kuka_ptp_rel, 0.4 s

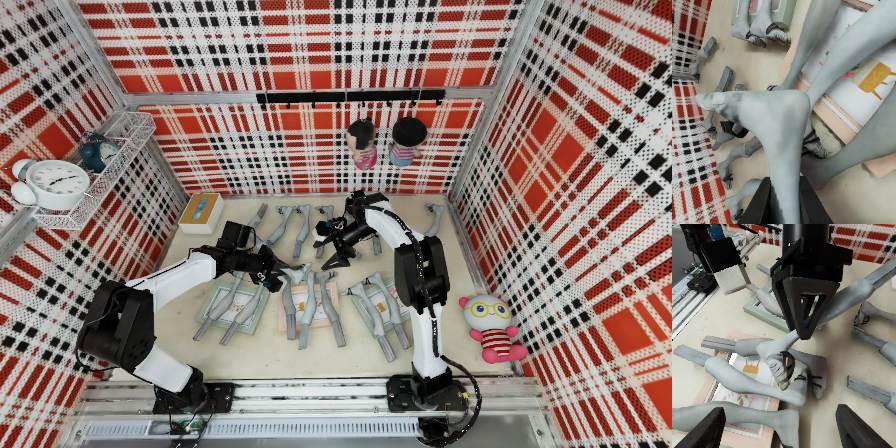R joints 20 120 103 -72 -58 -89, 337 -33 172, -27 80 -53, 95 32 0, 80. L joints -18 92 56 -22 37 111, 327 86 118, 21 -71 -68, -54 49 -68, 17. Camera -128 -83 876, 64 1 -77, -1 -100 -2

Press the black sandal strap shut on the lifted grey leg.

R: PTP_REL {A1 0.02, A2 -0.22, A3 -0.43, A4 0.42, A5 0.02, A6 0.07}
R: GRIP(80.3)
L: PTP_REL {A1 -0.03, A2 0.02, A3 -0.15, A4 0.37, A5 -0.10, A6 -0.04}
L: GRIP(0.0)
